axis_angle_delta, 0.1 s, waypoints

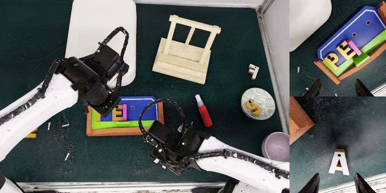R 126 -116 46, 6 10 -99, -55 -83 -12, 58. L 277 68 139, 16 -13 -98, -65 -76 0, 57. Camera -5 5 860, 38 -7 -92, -3 -100 7

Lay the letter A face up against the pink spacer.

right position: 0.0 -0.1 -0.5; rotation: -0.99 -0.15 0.01 0.8; gripper: 5.7
left rotation: 0.77 0.41 -0.49 0.7; gripper: 5.7
